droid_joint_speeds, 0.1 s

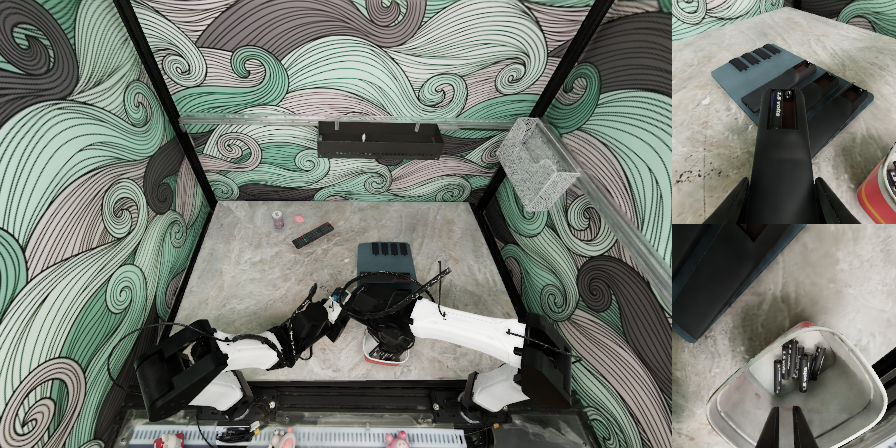R joints 61 89 62 -63 9 107, 145 -88 97, 14 -8 -99, -71 -70 -5, 11. L joints -53 80 20 33 -8 -4, 232 28 95, 63 -63 -45, -70 -71 0, 44. Camera -119 64 901, 64 -1 -77, 1 -100 2

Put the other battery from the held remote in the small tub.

[-0.39, -0.02, 0.08, 0.40, -0.10, -0.41, 0.89, 0.00, 0.00, 0.00, 0.00, 0.00, 0.00, 1.00]
